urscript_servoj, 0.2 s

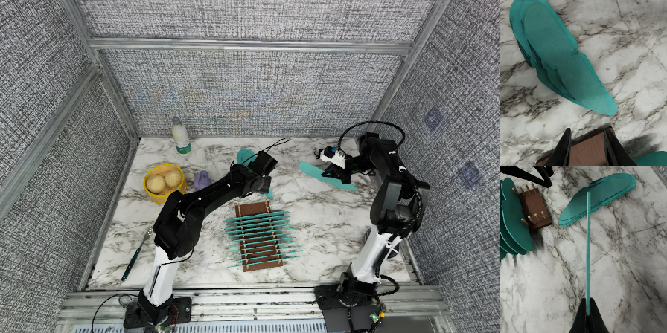R joints -18 112 93 -69 -45 -85, 396 -303 150, 24 66 -71, 94 -35 -1, 2. L joints -45 122 101 -37 -12 -23, 399 -48 105, 50 -21 -84, -33 -94 4, 31. Camera -123 50 896, 61 -7 -79, -8 -100 3
servoj([-0.3067, 1.9480, 1.6259, -1.1977, -0.7799, -1.4898]) # right
rq_move(250) # right
servoj([-0.7901, 2.1301, 1.7547, -0.6508, -0.2146, -0.4045]) # left
rq_move(170) # left

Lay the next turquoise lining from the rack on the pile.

rq_move(255) # right
servoj([-0.7789, 2.0209, 1.6231, -0.6189, 0.0395, 0.0815]) # left
rq_move(173) # left
